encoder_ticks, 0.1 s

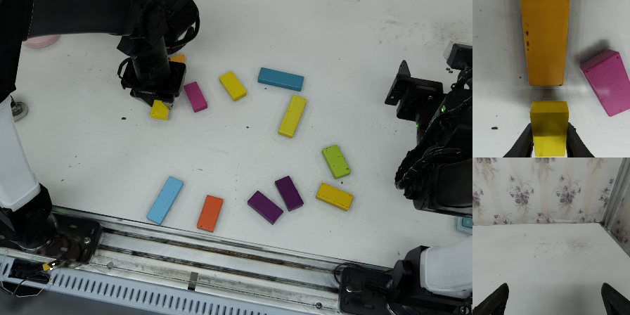R joints -2 89 13 64 3 0, 363 -306 130, 98 -3 -18, -3 -100 0, 91. L joints -27 107 66 -50 1 -26, 283 161 33, -2 1 -100, 1 -100 -1, 29. Camera -131 -61 720, 43 8 -90, 18 -98 0
2030,3055,2193,2776,2076,2050,91,1738,3264,2803,1474,2059,1749,29

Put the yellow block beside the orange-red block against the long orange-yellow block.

2030,3055,2193,2776,2076,2050,91,1744,3276,2798,1499,2059,1762,19
